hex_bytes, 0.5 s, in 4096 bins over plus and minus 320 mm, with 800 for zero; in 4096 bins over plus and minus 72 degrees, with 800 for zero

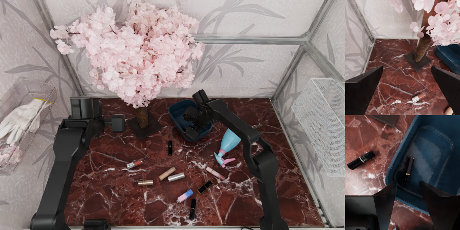R 112 784 574, -26 93 27, 54 -9 83, 40. L -248 584 466, 1 62 78, 100 -2 1, 86. Camera 874, 1 77 64, 100 -1 0

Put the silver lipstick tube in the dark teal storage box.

7F27EC7BB8087FF723888800800800800800800000
